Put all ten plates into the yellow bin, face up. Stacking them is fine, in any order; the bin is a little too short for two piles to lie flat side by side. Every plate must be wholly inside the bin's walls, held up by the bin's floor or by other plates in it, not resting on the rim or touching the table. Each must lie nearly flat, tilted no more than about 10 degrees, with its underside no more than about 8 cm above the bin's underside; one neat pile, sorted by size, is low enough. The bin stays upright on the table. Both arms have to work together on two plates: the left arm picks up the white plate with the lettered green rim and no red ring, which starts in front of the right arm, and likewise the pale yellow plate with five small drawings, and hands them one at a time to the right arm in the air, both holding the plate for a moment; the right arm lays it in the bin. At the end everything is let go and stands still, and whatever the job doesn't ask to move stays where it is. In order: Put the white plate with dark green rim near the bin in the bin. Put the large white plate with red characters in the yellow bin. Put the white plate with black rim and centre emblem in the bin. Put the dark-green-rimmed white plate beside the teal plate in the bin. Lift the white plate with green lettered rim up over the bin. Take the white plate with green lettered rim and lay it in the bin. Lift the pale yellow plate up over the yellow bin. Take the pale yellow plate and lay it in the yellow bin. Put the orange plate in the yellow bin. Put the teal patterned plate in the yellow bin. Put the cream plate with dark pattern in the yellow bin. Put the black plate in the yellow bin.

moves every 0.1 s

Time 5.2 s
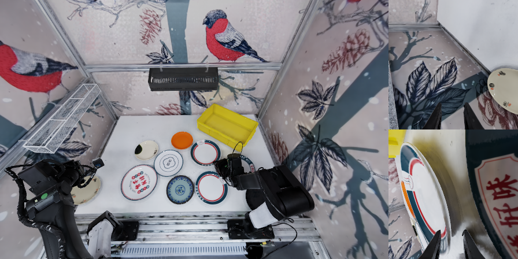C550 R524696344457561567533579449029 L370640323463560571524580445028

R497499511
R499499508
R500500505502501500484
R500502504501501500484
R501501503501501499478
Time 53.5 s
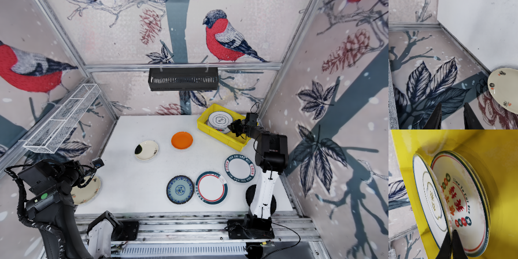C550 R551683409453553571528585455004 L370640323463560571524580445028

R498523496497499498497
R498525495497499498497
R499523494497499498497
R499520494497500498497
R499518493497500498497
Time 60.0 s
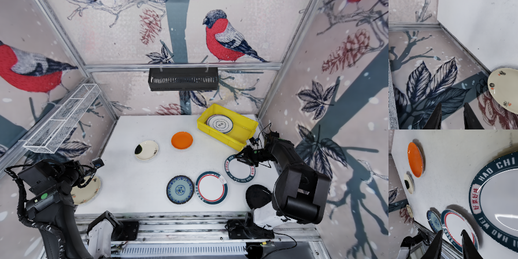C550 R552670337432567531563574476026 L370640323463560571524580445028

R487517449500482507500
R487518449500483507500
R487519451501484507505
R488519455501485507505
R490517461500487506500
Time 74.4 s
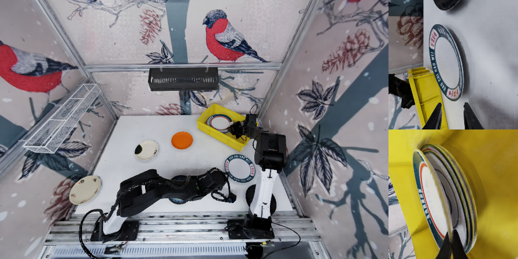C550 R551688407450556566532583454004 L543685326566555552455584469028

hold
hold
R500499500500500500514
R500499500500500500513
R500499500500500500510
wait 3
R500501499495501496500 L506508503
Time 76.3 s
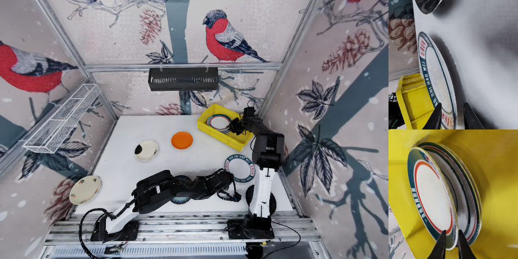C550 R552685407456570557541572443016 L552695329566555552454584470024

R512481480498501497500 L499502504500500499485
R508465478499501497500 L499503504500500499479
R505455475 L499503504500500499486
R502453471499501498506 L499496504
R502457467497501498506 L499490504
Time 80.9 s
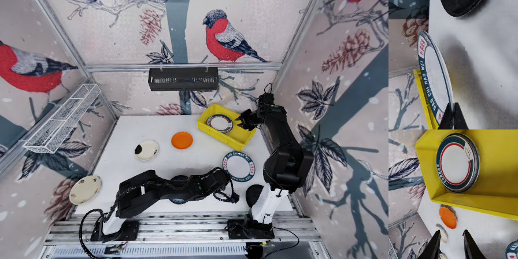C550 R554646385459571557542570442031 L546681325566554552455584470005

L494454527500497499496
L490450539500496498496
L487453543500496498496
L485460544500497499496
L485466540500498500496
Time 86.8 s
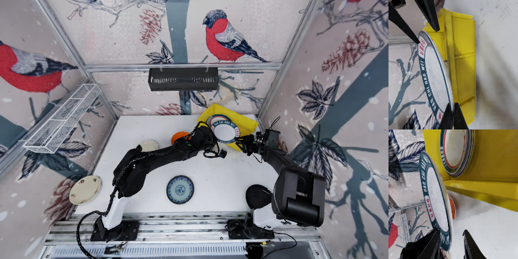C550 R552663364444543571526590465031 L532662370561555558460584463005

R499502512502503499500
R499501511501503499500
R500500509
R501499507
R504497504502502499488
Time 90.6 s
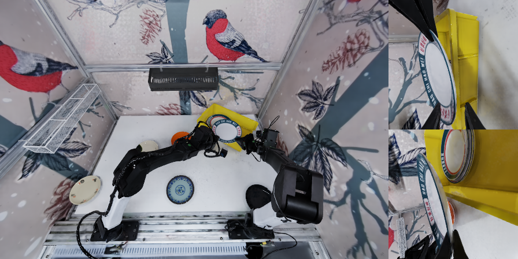C550 R553664368448543573528590467005 L532661371561553559463585463030

R494499498498499503497 L499504499501501503500
R494499498498499503497 L499504499501501503500
R495499498498499503497 L493500494501501503500
R496499498498499503497 L488496489
R496499498499499503497 L476493481
R496499498 L466487476
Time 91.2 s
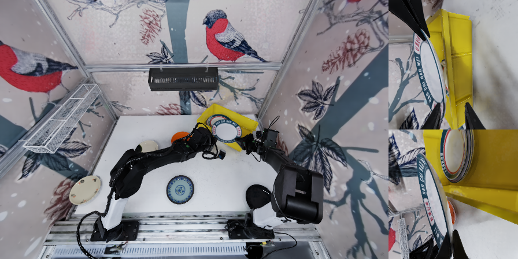C550 R553664367447544573527590466005 L528662367560556557460583461030

R497498499 L465481476
R498499499 L463483481502496499500
L461492485502493499500
L456504486501490500500
L454509487499485501500
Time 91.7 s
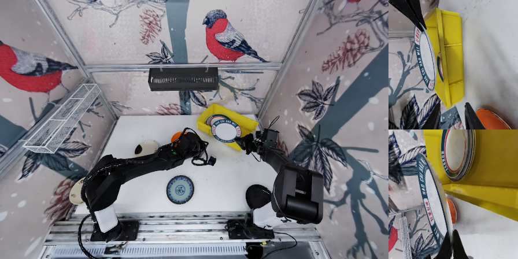C550 R552664367446543573526590466005 L514659358557556560460583460030

L453508489499481500500
L453504490499477499500
L453503488500476499500
L452505487499475499500
L453508484499475500500
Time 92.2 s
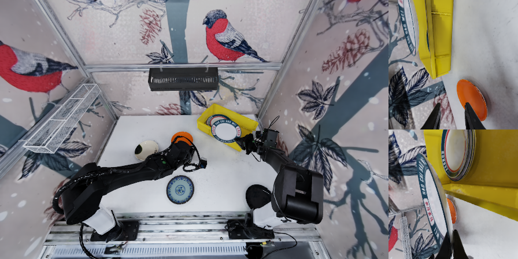C550 R552664367446543573526590466005 L496662354539558572471582450030

L452510484498475500500
L450512483497474501500
L447515482496474502500
L446516480496474502500
L452516482497477502500
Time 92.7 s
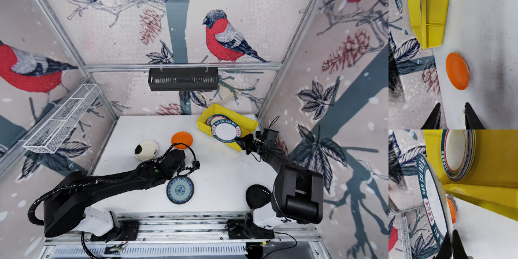C550 R552664367446543572526590466005 L480663349518559579487581443030

L458515484497480503500
L457516483497480503500
L451517481496478503500
L446518478496476503500
L444517477496475503500
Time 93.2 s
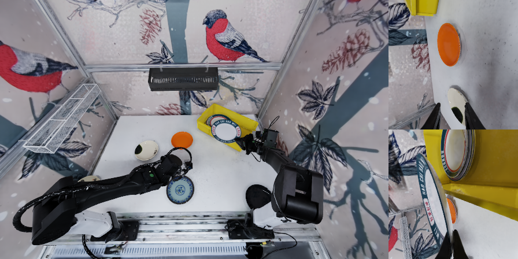C550 R552664367446543572526590466005 L466666345499561579503579439030

L443517476496475504500
L441518475495475504500
L440518475495475504500
L439518474496474505500
R500499508 L439518474496474505500
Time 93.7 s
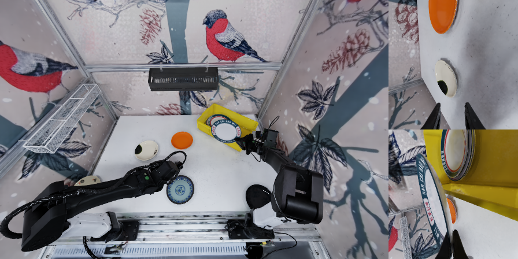C550 R552664367446543572526590466005 L449670338479565573521576438030

R500499517500501499497 L438517474496474505500
R500499528 L436515474496474505500
R503500538499503499497 L436513474496473505500
R506503543498505499497 L437513474496474505500
R507505543497506499497 L437513473496474505500
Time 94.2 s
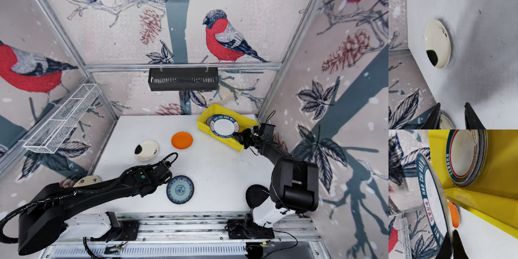C550 R551663376445542572527591467005 L431675331460569560541572444030

R506505543497507500497 L437513471496475506500
R506504543498507500497 L439512471496476505500
R507505543498507500497 L440511471496476505500
R507505544498507500497 L441511470495476504500
R507507544498507500497 L443511469494477504500
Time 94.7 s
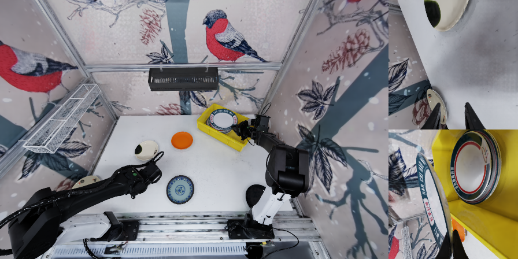C550 R551662391448542574525591466005 L411678325445570545557571459030

R507510544498507500497 L445512468494478503500
R506518540496507499497 L447513468493478503500
R506525538495506498497 L449513467493479503500
R506533530495506498497 L450513468492481502500
R507540523494505497497 L451513468493482502500
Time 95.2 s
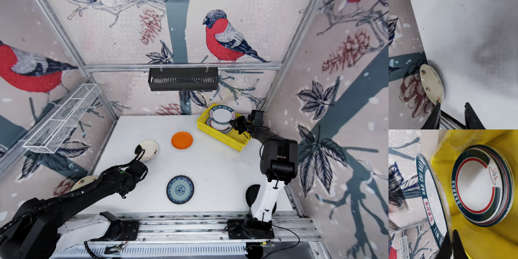C550 R550667403450544575525590464005 L391682317435572525569569478030

R507542517494505497497 L455512471493485501500
R507532515496504497497 L470510477493492502500
R506525513498503497497 L476510480493497502500
R506519512500503497497 L479510482493499502500
R506518512500503497497 L477510481493498501500
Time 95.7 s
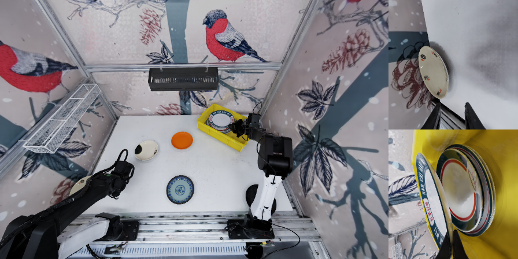C550 R551677405452548573525587459005 L379684311433573515572569488030

R506518511500503497497 L481509483493500501500
R505519509499502497497 L486508485493502501500
R505518509499502497497 L489509486493503501500
R505518508500502498497 L490509486493502502500
R505518509500502498497 L490509486493502501500
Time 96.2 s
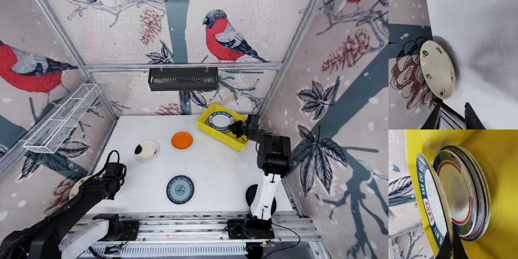C550 R551680405452549573526587458005 L374684309433573514572569489030

R505517508500503498497 L491509486493502501500
R504519507499503498497 L491509486493502501500
R504518506499502498497 L494509487493502501500
R504518505498502498497 L496509488493502501500
R504519504497502498497 L498509489494501500500
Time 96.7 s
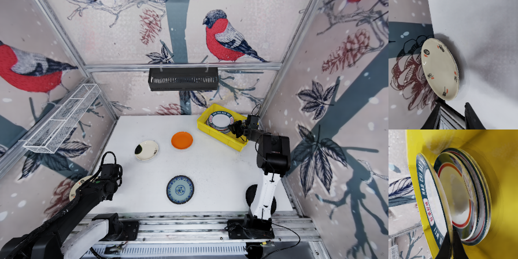C550 R551681406452548574527588460005 L371684308432572514571569487030

R504517504497502498497 L499509489494501500500
R504517504498503498497 L499509488494500500500
R504516504498503498497 L500509488494500500500
R504514504498502499497 L500507489495500500500
R503508503 L500504492496500500500
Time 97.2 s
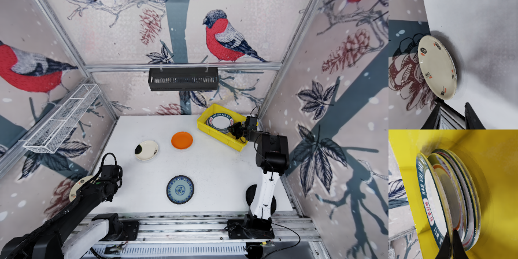C550 R552686406454551573527586457005 L371686307432573512571569485030

R502500503 L499502494
R502494503 L499501496
R501493503 L500501497
R501495501
R501497500
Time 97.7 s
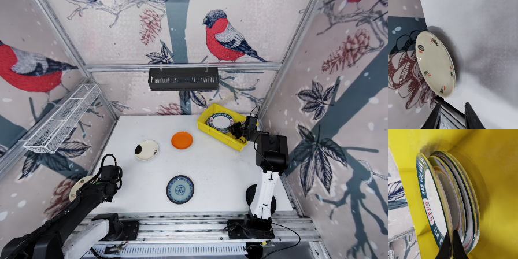C550 R552686407455551573527586457005 L371687305432573510571568483030

R501498500
R500498500
R500498500
R500498500
R500498500
R500498500
R499498500
R499498500
R499498500
R500498500
R500498500
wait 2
R496499499499498500497
R493498498497496500497
R494499498497496500497
R494501497498496500497
R494506494497496500514
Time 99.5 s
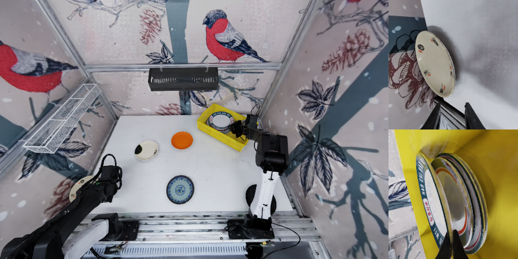C550 R552683408454550573527586458005 L371687305433573510571568484030

R494508493497497500513
R495508494497497500510
R496508494497498500500
R496508495497498500500
R497507496
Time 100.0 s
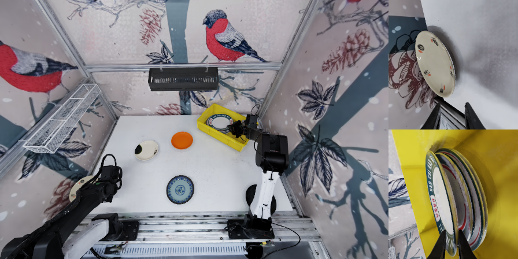C550 R551684407452551572528586458017 L371687305433573510571568484030

R497507497492499496500 L492507504
R498506499487500491500 L485514507
R500505500483501487500 L481519509
R501512498480502484500 L482518514501503500500
R504522491481502488500 L484512519503504500500
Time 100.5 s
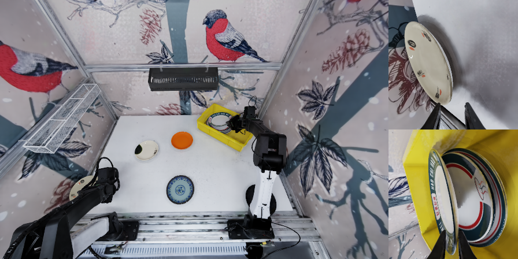C550 R549677410456561566538579452017 L365693304432573505572568484030

R508529485483503492500 L484508520505505500500
R512528481486503495500 L487505518505505500500
R514520484490504496500 L489505515504504500500
R515512486493503497500 L494504513502504500500
R515506486495503497500 L497503511502504500500
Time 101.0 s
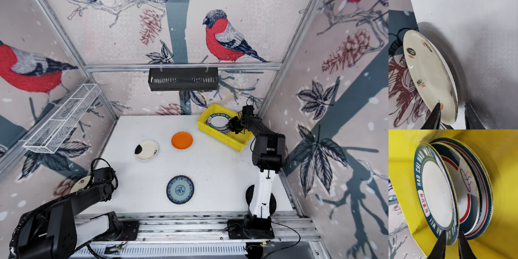C550 R549680407458569559541573445017 L361696307432573508571568484030

R516498483496503498500 L499503508502503500482
R516488481497503498500 L500505506502502500482
R513474478498503498500 L500505505501502499478
R509465476498503498500 L500503505501502499487
R507462472498502499506 L500495505502502500496
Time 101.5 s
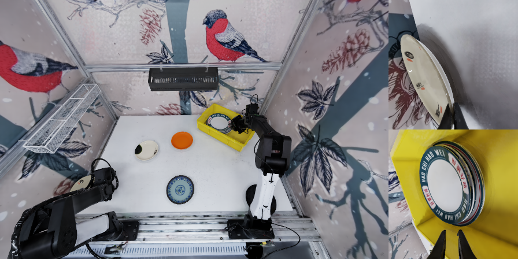C550 R551674402459569559542572444017 L361697307432572509571569484005

R506464469496502499506 L500490504
R507475470495503499500 L500487504501502501500
R506476467494503499506 L502475505
R506474464494503499506 L503464505500501502496
R506473464494503499506 L514458507501501503496
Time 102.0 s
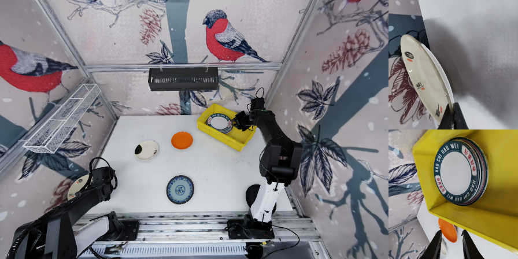C550 R551656393459568560542573446028 L363690308432572511571569484005

R507472465494503499500 L525459506501500503496
R508483472494503499500 L521475499499498503496
R507493479494503500500 L509487491497495502496
R507497485495502500500 L497492490498494503496
R507496488496502499500 L495491496500495503496
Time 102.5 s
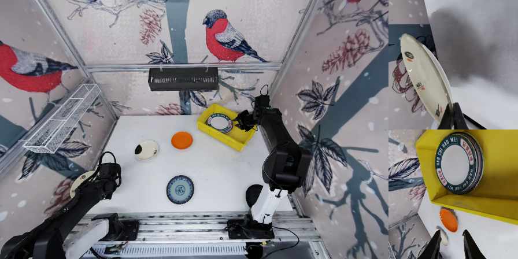C550 R551649386459570558542571443030 L370685308432573512570569481005

R507492489498502499500 L495489502502497503496
R506490491 L495489504502498503496
R506491492 L496490505502499503496
R507494494 L497493504502499502496
R507496495499503499500 L498496502
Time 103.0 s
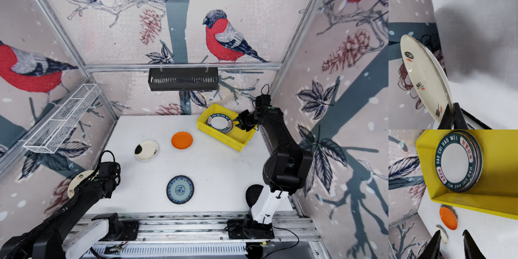C550 R551648385459571558542571443030 L369682309430571511569571484005

R507497495499503499500
R507497495499503499500
R506497496
R505499497
R503502499
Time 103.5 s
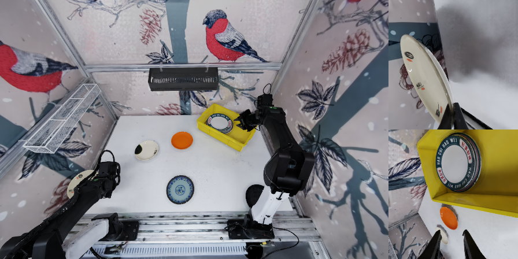C550 R552646384460571559542571443030 L369682309430571511569571484005

R502504500
R502503500
R501503500
R500503500
R500502500
